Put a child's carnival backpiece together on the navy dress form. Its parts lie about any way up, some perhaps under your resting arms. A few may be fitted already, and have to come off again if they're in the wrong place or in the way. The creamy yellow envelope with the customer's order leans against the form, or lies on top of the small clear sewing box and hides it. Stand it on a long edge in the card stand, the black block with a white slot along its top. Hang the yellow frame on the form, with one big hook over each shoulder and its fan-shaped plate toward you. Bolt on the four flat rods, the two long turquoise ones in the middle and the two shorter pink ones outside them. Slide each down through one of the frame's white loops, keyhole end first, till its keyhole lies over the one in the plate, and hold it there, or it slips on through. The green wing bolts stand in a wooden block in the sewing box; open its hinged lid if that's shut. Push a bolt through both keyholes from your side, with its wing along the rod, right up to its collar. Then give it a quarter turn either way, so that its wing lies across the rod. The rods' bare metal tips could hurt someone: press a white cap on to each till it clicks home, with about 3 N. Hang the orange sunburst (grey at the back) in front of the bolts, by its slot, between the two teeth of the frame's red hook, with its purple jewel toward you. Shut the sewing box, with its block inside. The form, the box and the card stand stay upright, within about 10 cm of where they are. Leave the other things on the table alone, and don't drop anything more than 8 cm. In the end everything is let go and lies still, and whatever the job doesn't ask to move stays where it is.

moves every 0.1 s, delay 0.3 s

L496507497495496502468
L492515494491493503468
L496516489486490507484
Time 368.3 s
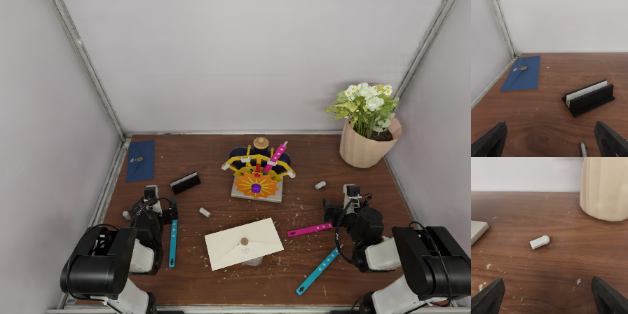C550 R587705372493536593600503506092 L431699372485523596599507514092

L503511486483488511500
L522496484484492514500
L533486481484495517500
L541483470484500519500
L543484461483503520500
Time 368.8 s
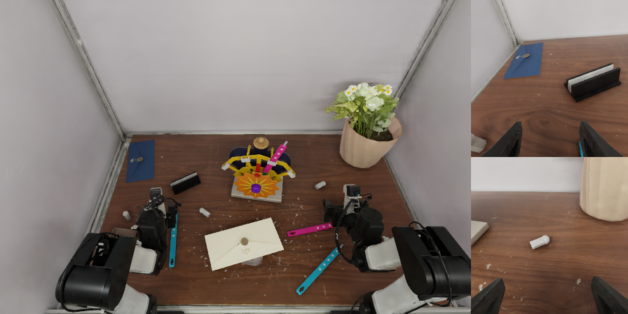C550 R587705372493536593600503506092 L434702369478533592597515517061

L540487450484507522500
L538488444484510523500
L531490437486514524500
L526490433487516525500
L516493430489518526500
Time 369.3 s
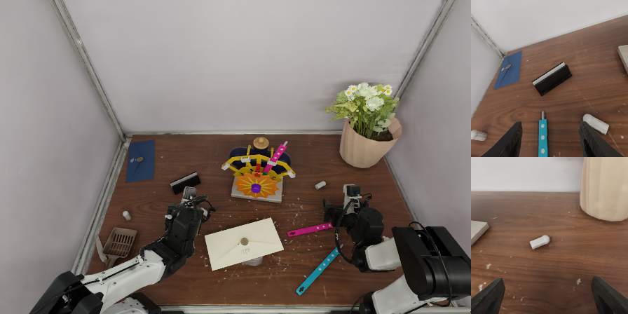C550 R587705372493536593600503506092 L460691358486540591594534500061

L508495430490519528500
L496499433494518531500
L489500437497517532500
L484502447505514535500
L483500456512512535500
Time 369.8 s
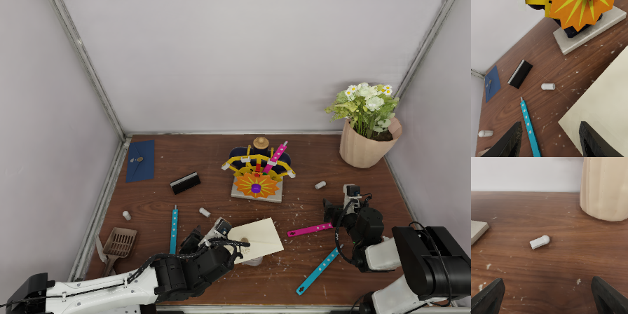C550 R587705372493536593600503506092 L479687330507552585576553462061

L486499471522509533500
L491496482529508529500
L501500496534511526500
L511504503536515523500
L506503517528511519500
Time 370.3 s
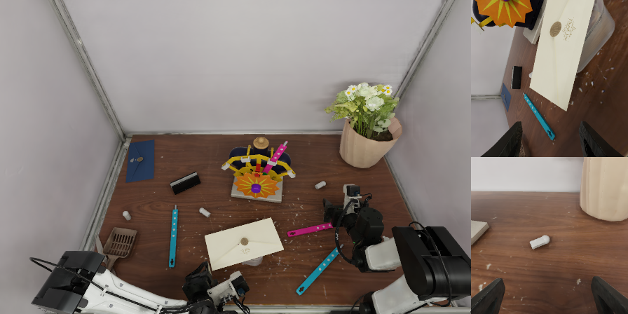C550 R587705372493536593600503506092 L481693307507551586534580450061

L497502527520507517500
L495494524512503509500
L496491517508502506500
L500489508506503504500
L500490505505503505500
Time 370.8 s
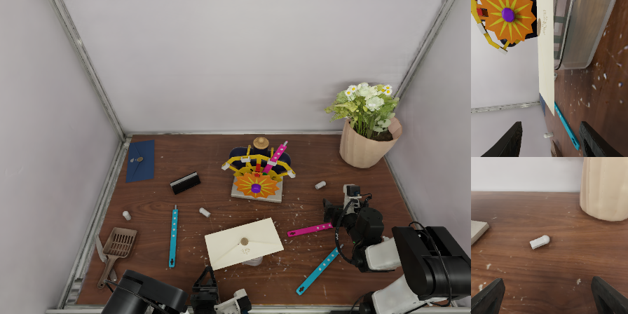C550 R587705372493536593600503506092 L480699310504524597505597476061

L499490504504502505500
L499490504504502505500
L498490503504502505500
L498490503504502504500
L498491503503502504500
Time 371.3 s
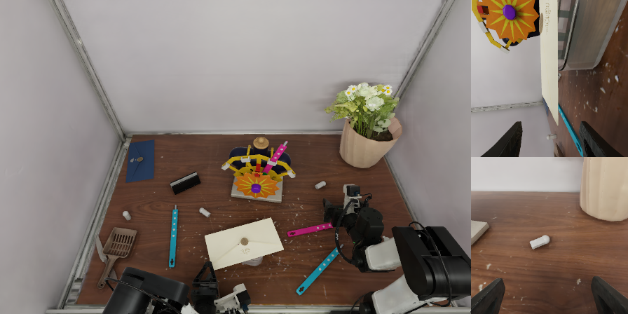C550 R587705372493536593600503506092 L480699312504522598504598478061

L497493502502501504500
L497495502502501503500
L498498501501501503500
hold
hold
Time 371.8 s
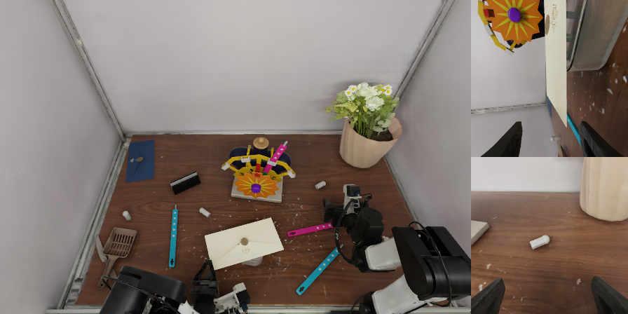C550 R587705372493536593600503506092 L480697313505519598502598481061

hold
hold
L504502500500501500500
L508504501500502501500
L511505506500503501500
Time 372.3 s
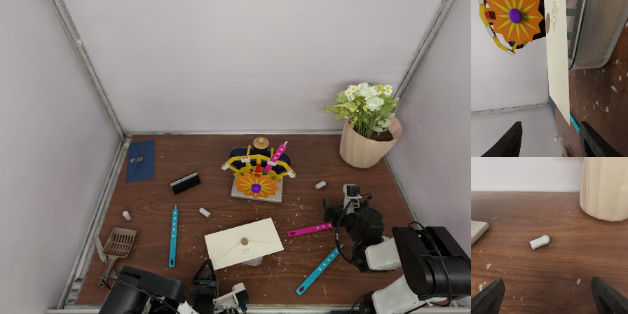C550 R587705372493536593600503506092 L480697313506518598499598482061

L514506510500503500500
L513504513
L514503514500502498500
L514501514500502497500
L515499513500502496500
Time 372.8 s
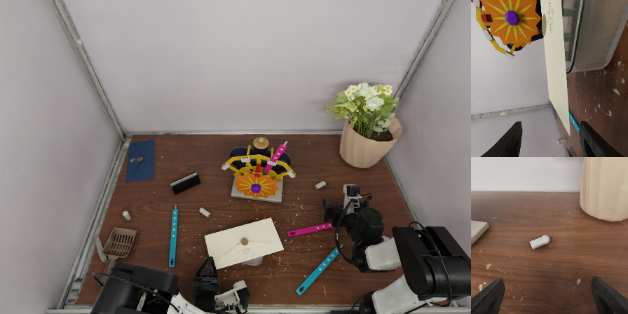C550 R587705372493536593600503506092 L481698315506519598496598482061

L517497512501503495500
L518496511501503494500
L516495511502502494500
L514494511501502493500
L511496510501501494500
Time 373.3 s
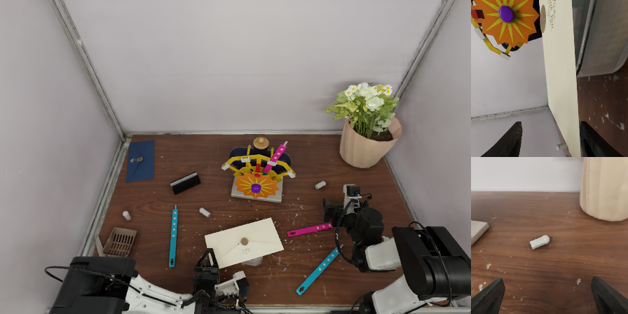C550 R587705372493536593600503506092 L480699322506520598496598480061

L508497509500501494500
L509498505499501493500
L509499503499501493500
L511499501499502492500
L510499501499502492500
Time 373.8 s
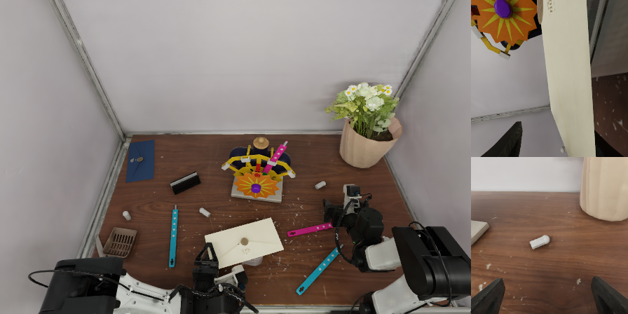C550 R587705372493536593600503506092 L479699327504518598493598483061

L509500500498502493500
L510500500498502493500
L510500500498502493500
L510499500498502493500
L509499500499501493500
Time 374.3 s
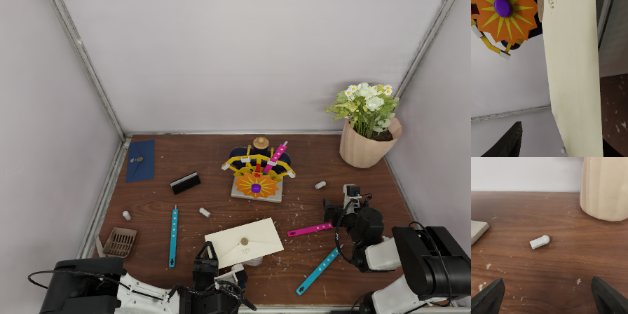C550 R587705372493536593600503506092 L479699327504517598493598483061

L507499500499501494500
L505499500500501496500
L504498500500500497500
hold
hold
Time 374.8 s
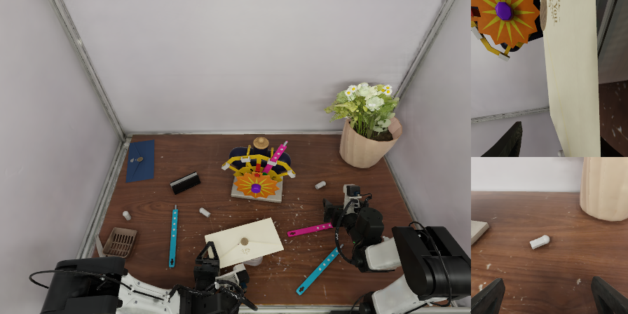C550 R587705372493536593600503506092 L480699327506519598497598482061

hold
hold
hold
hold
hold
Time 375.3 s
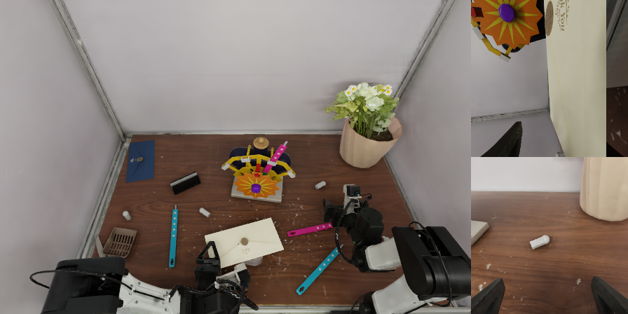C550 R587705372493536593600503506092 L481699327506519598499598481061

hold
hold
hold
L500499500500500500460
L500499500500500500460
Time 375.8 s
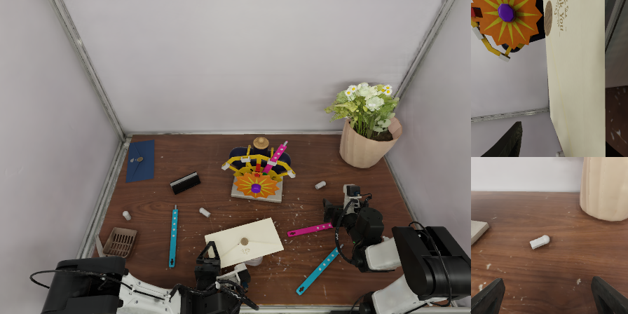C550 R587705372493536593600503506092 L481699327506519598499598481061

L500499500500500500460
L500499500500500499479
L500499500500500499493
hold
hold
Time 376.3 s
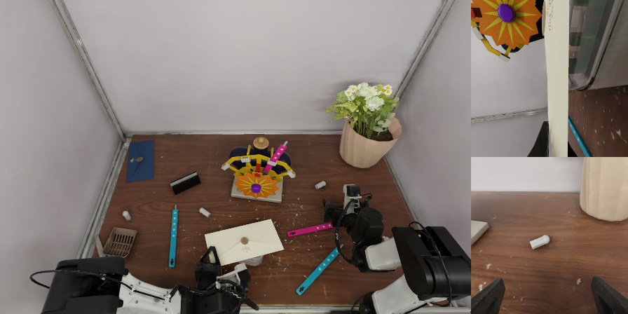C550 R587705372493536593600503506092 L481699327506519598498598481005

hold
hold
hold
hold
hold
hold
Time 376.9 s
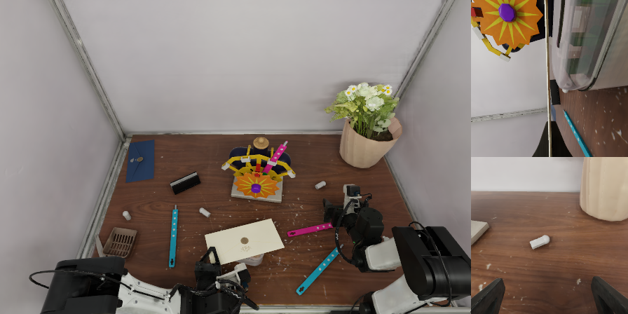C550 R587705372493536593600503506092 L481699327506519598499598481002

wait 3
L501499500500501499500
L502497500500501498500
L504491500495503495500
L506487500490504493500
L500485503482504493500
L494489506475504497500
R501501500499503500460 L478500510468503501500
R502502499499505500460 L469510511462503504500
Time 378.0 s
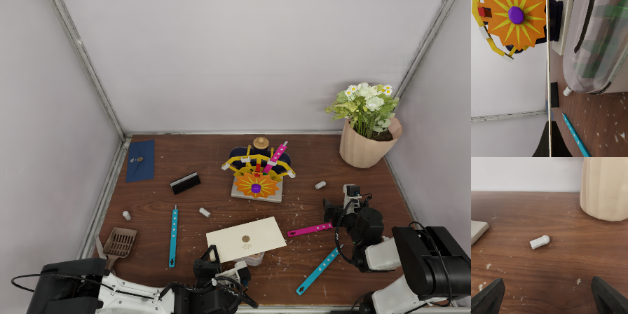C550 R587705372493536593600503506092 L482694327510522597508597477002

R491499499498508500480 L465513508461503504500
R481496499498510500500 L468512504461506502500
R462489498499511500500 L473507499464508500500
R452481498501513501500 L476502498467510497500
R446477493501515501500 L480496498469511494500
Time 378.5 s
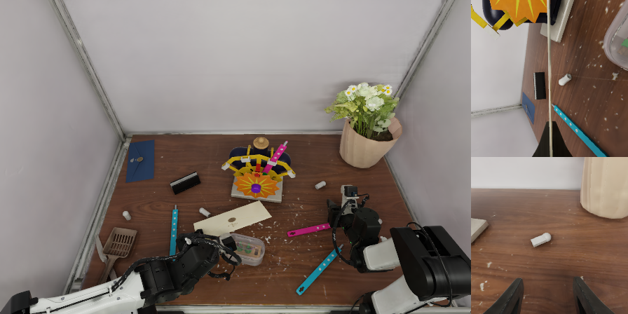C550 R584706371495538592600502505053 L470687336507553585522582447002

R446477488501518500500 L481491501471511492500
R450476480501521499500 L481485506472510488500
R452476475502522497500 L480481511472509485500
R455474470503522495500 L474476522474505482500
R456474468505522493500 L470473531476502481500
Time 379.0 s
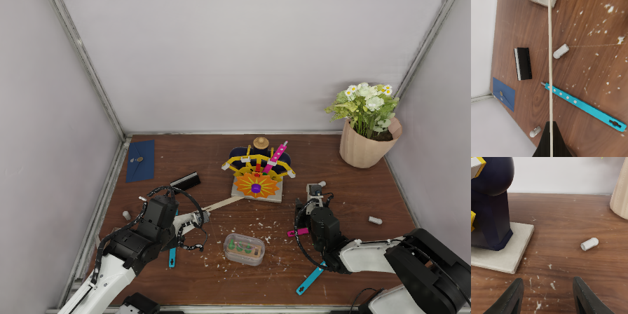C550 R557700369495537593600501505053 L455683341506576564530560426002

R449469469508518495500 L472477537478501481500
R441463472511513497500 L475484540479501482500
R456473491509510498500 L483497539478501483500
R473485508507508499500 L486504539478501484500
R498498516504509498500 L491515541480502485500
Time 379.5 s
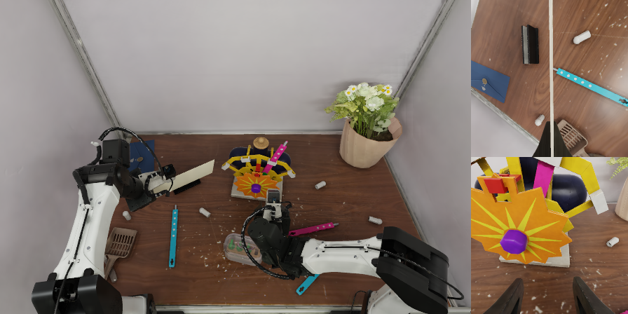C550 R522685357505531595600501494053 L434671359516591538547527416002

R509502515502508497500 L494524544482502487500
R510498509502506498500 L499534540486503489500
R506494506502505499500 L502540536489503491500
R504494503502504500500 L506540523492503492500
R504494503502504500500 L509537516496503493500
